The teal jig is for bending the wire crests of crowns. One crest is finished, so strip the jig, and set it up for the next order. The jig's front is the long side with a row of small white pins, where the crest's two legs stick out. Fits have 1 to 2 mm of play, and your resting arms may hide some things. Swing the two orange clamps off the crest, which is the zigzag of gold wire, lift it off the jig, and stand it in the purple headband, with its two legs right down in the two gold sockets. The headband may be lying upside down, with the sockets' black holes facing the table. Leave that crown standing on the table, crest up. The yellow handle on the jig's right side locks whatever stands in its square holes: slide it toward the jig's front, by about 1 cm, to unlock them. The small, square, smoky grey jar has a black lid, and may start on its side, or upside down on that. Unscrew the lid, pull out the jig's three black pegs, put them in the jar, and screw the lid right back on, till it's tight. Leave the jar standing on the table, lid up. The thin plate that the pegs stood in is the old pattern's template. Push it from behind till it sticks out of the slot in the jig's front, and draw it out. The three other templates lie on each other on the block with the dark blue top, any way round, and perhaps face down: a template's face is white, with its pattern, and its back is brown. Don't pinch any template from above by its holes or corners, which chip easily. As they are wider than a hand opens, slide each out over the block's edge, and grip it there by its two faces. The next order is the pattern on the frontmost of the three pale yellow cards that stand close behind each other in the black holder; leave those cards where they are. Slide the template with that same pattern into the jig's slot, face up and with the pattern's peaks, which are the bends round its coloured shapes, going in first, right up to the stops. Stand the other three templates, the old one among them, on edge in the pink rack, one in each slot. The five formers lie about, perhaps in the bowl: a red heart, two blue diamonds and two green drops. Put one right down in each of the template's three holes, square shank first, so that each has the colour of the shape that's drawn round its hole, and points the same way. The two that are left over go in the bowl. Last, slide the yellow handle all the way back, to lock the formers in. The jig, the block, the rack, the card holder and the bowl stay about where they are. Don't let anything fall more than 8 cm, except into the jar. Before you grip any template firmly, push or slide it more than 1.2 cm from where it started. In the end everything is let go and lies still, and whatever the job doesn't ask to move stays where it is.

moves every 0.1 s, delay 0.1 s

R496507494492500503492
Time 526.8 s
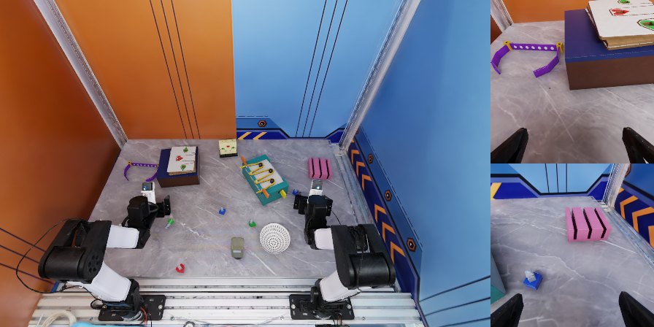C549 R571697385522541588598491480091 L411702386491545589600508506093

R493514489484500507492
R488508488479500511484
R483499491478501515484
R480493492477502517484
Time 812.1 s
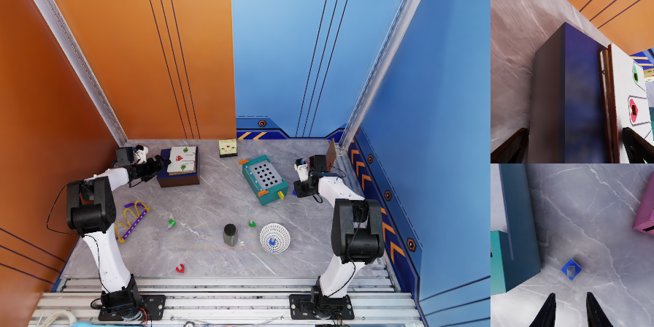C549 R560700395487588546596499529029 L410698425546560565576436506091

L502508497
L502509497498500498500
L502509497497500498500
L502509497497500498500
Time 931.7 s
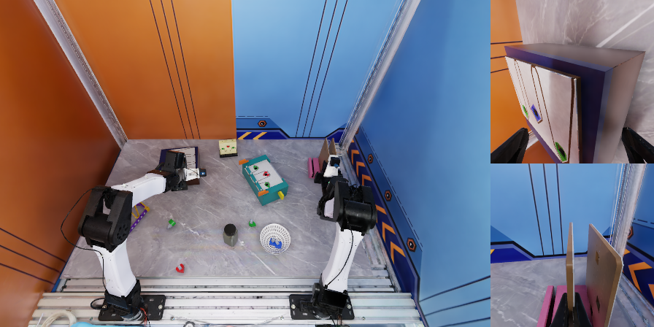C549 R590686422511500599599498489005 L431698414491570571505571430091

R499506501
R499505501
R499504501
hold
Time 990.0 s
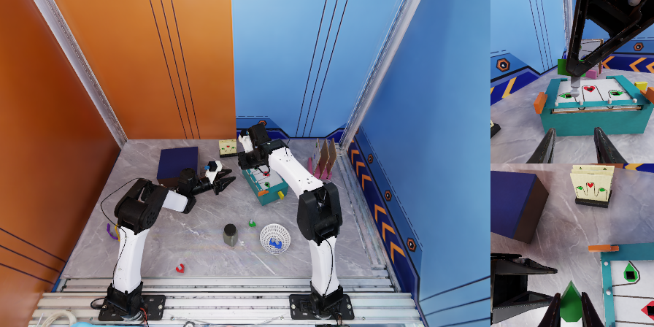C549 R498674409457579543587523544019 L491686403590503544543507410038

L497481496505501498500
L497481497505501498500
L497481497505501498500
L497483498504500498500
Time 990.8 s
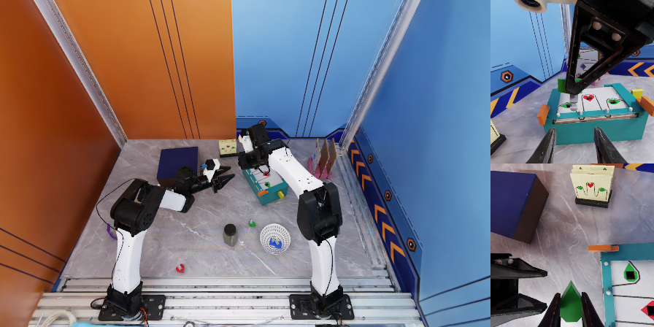C549 R498674409457579543587523544019 L490680402590499543543511410038

L500503500
L500503500
L500503501
L500502501
L500502501
L500502501
L500502501
R513507503499499492490 L500502501
R527514505498497484490 L500502501
R527513505498498484490 L500502501
R530512515499499484490 L500502501
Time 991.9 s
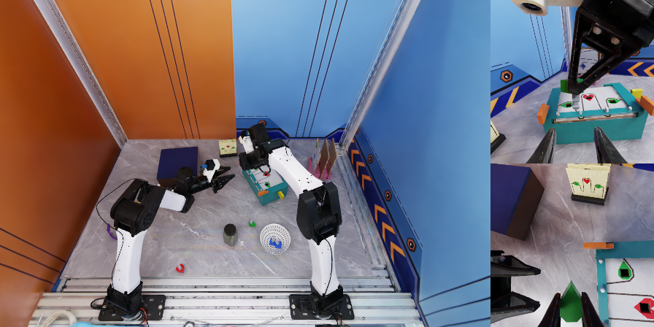C549 R502676410463583542588516545019 L490681402590499543543511410038

R529509520500500485490
R526506525501500486490
R524505522501500489490
R520505517500500491490
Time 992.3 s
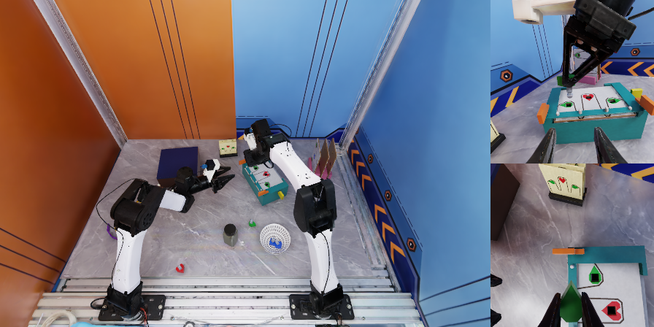C549 R509678418473585545589505545019 L490681402590499543543511410038

R515505513500500493490
R512504512500500494490
R509503508500500495490
R508506505499500496490
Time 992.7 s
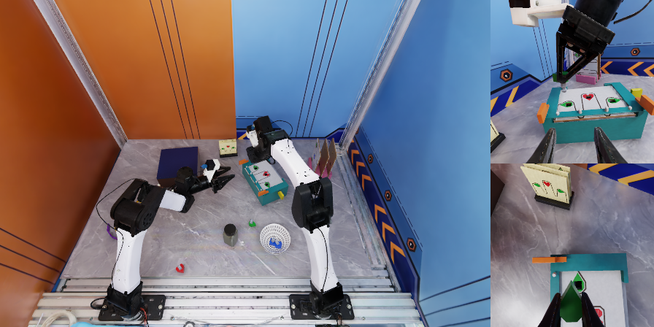C549 R511679422476586546589501545019 L490681402590500543543511410038

R508508501498500496490
R507510500498500497490
R507513499498500497490
R507515499497500497490
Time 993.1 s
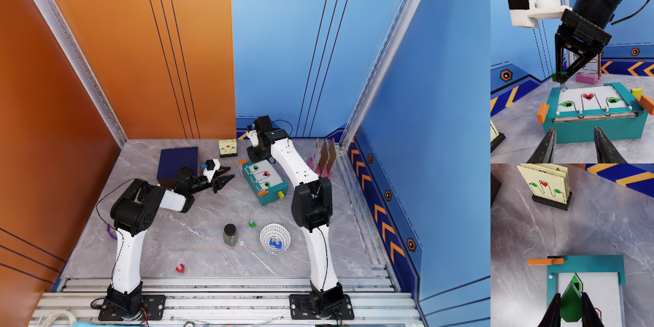C549 R512680422477586545589500545019 L490681402590500543543511410038

R506512500498500497490
R505505502
R505505502
R504505502
R504505502
R505505502
R504505501
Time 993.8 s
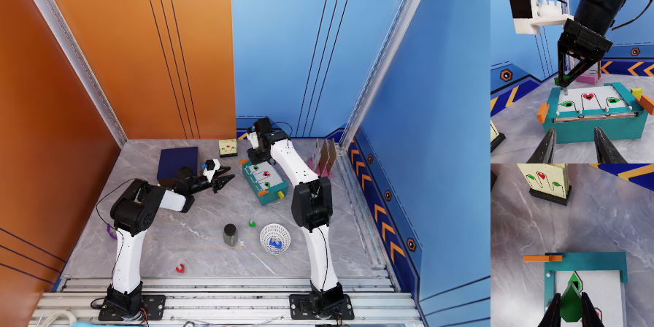C549 R513681421478587544589500546019 L490681402590500543543511410038

R503504501
R501503500
hold
hold
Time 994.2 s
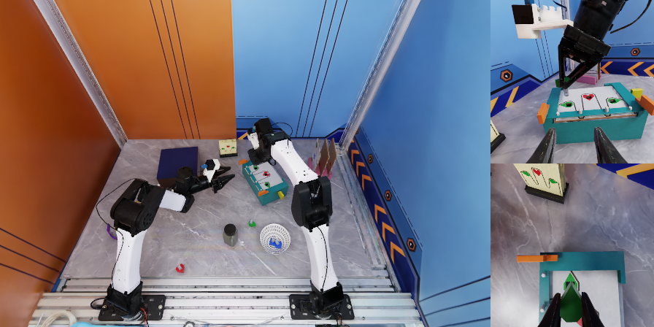C549 R513683422479587544589499545019 L490681402590499543543511410038

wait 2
R499501501
R499503502501500501490
R499505501
R499508500
R500505499
R500502500501501501490
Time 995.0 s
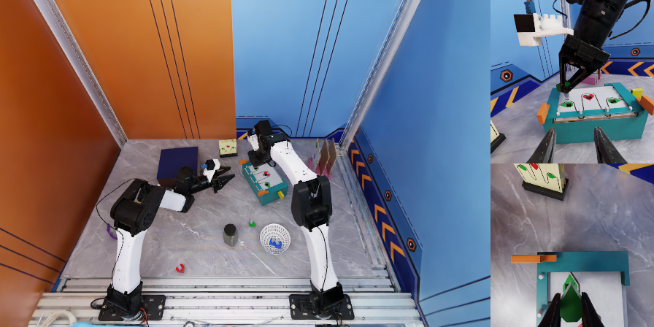C549 R514687421479588543589499546019 L490681402590499543543511410038

R500499500
R500499500
R501498499
R500491500
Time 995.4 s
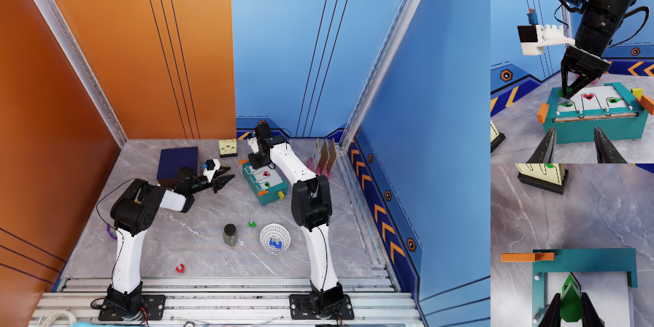C549 R514689421479588542589499546019 L490681402590499543543511410038

R500490500
R500491500
R500490500
R500489499
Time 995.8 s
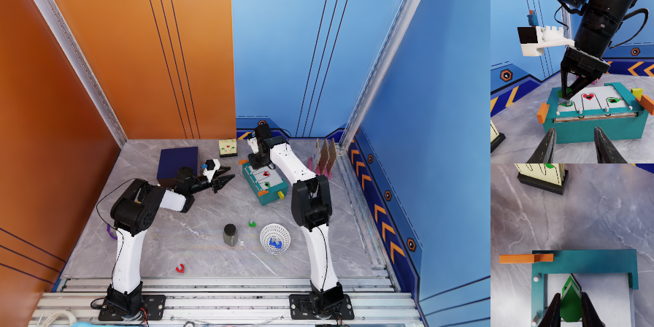C549 R514690421479588542589499546019 L490681402590499543543511410038

R500489499
R500488500
R500489500
R500493500
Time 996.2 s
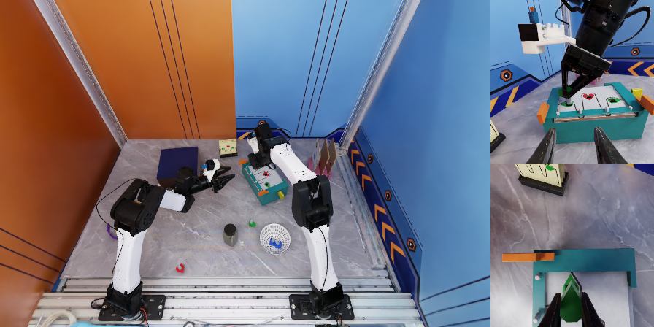C549 R514687421479587544589499545019 L490681402590499543543511410038

hold
hold
hold
R500502500
R500502500
R500502500
R500502500
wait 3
R500502501
R499503502500499500490
R499504502
R499505502
R500507501
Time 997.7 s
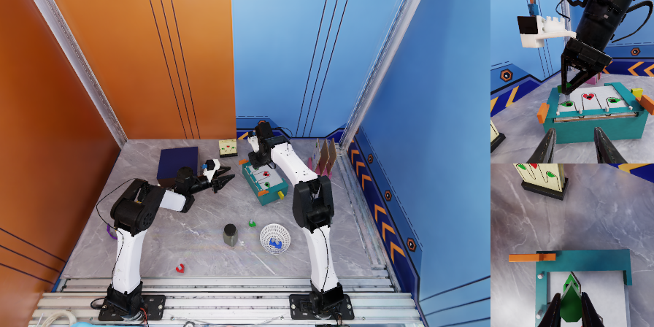C549 R514686421478587545589499545019 L490681402590500543543511410038

R500508501499498500490
R500509500
R500508500
R499509500
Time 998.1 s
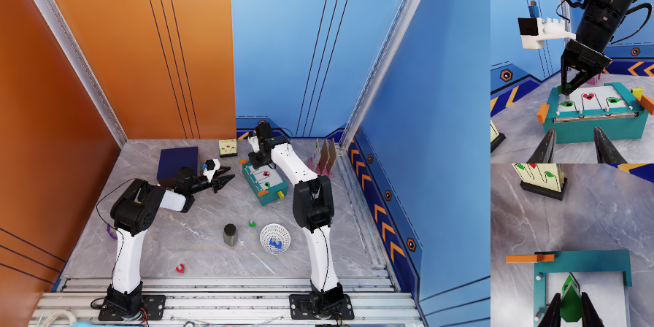C549 R514687422479587545590499545019 L490681402590500543543511410038

R499509499
R499509500
R498510500500498500490
R498513500
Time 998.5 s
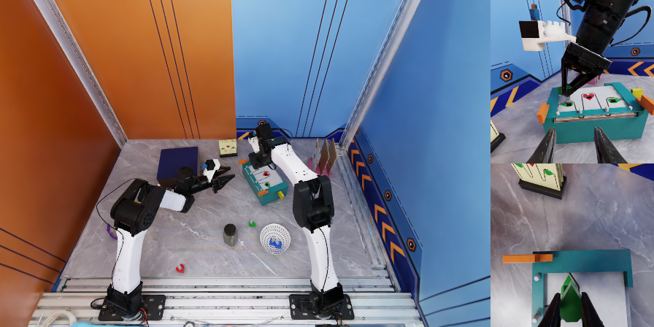C549 R514689422478587545589499545019 L490681402590500543543511410038

R498515500
R498511500
R499510501
R499510501
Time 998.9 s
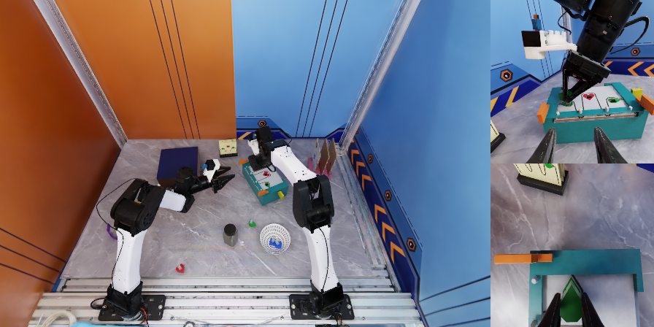C549 R514692421478587544589500545019 L490681402590500543543511410038

R499511500499498499490
R499511500
R500510500
R500510500
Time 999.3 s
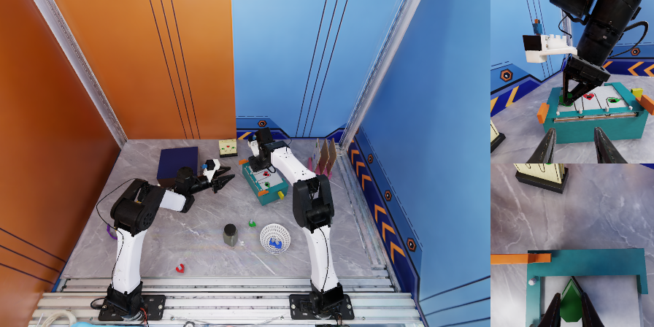C549 R514693421477587544589500545019 L490681402590500543543511410038

R500510500
R500509500
R500509500
R500509500
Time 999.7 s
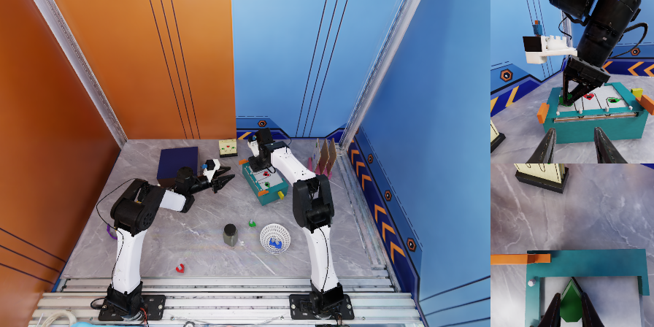C549 R514693421477587545589500546019 L490681402590500543543511410038

R500508500
R500508500
R500508500
R500507500
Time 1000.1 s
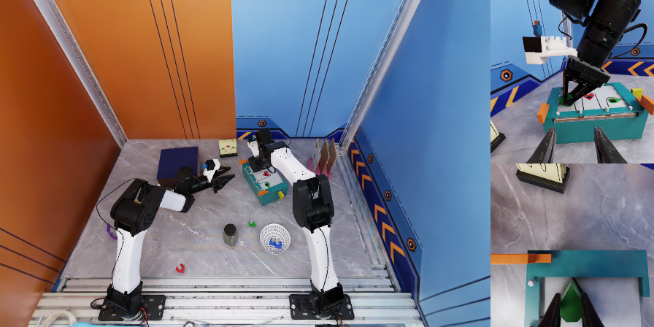C549 R513694422477587544588499547019 L490681402590500543543511410038

R500506499
R500504499
R500504499
R500504499
R500503499
R500504499
R500503499
R500503499
R500503499
R500503499
R500503499
R501505496498501499514 L496511492494498506492
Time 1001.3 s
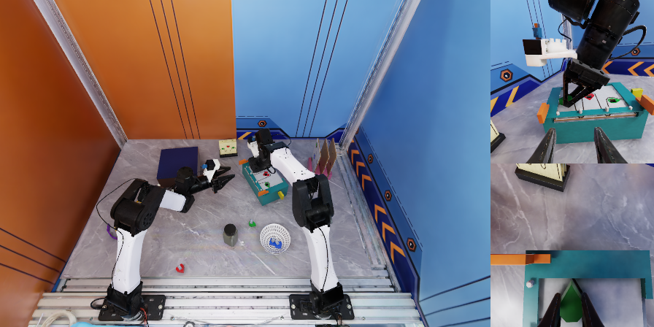C549 R513694422477587544588499547019 L490681402590500543543511410038

R502507494496501499512 L492522484489497512492
R504495491497500499508 L486525471484496518485
R505481488 L482517463484495520489
R505480488 L486504471490496515494
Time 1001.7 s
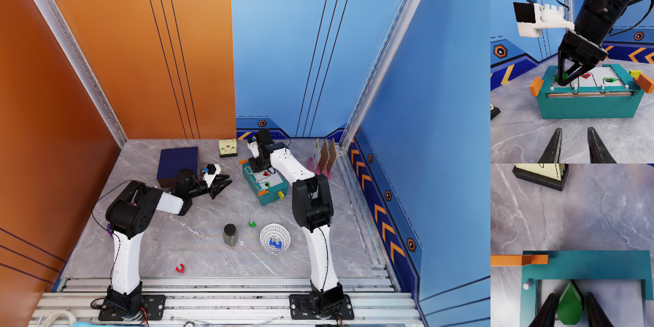C549 R514695422478587544589499546030 L486689397587518545545504411020

R505473487498500500500 L485505469490496515500
R506466487 L482513464487496517500
R506464487500500501500 L483516463486496516500
R505464489 L483510460487497516500
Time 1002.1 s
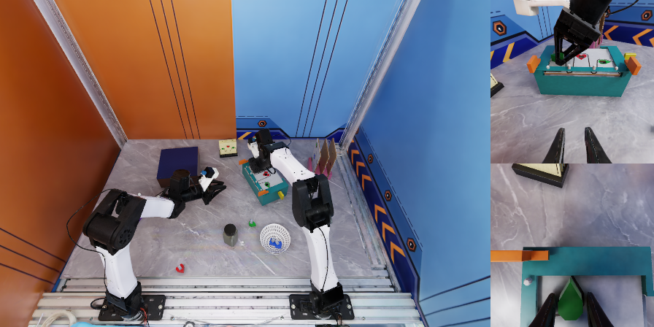C549 R514695420479588542589499546030 L481690389581535547549502413019

R504464491 L481510458487496518500
R503464493503500502500 L482512459487497517500
R502464494503500502500 L480512456487496517500
R502464495503500502500 L478514453485496518500
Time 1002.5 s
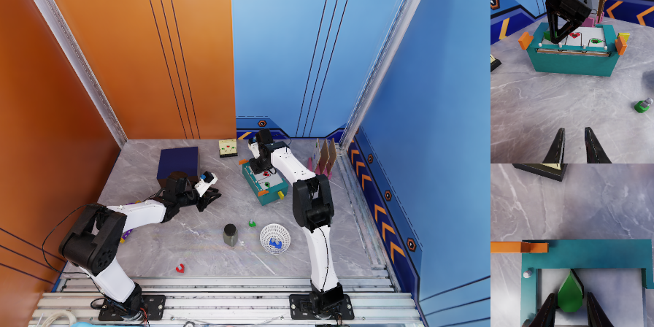C549 R515695419479589541589499546030 L476689380574550546552502415019

R502464495503500502500 L478515455486496517500
R501464498505500502500 L477512453485496518500
R499467502506500503500 L474513451485495520500
R497476504505500502500 L476514454485496518500
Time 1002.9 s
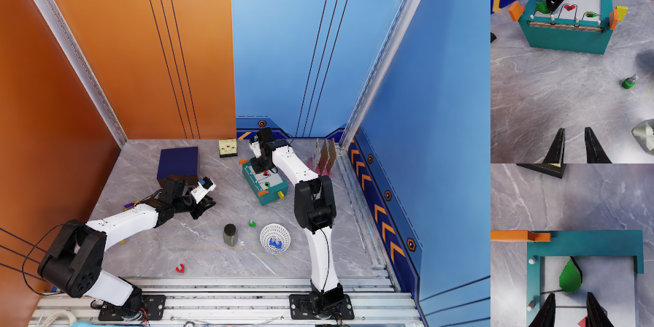C549 R516688417479589541589499546030 L471690369563565542555501417019

R497491504 L474513452485495519500
R498503501 L472513451485495520500
R499509499 L475509455486495518500
R499509499 L474505455486494518500
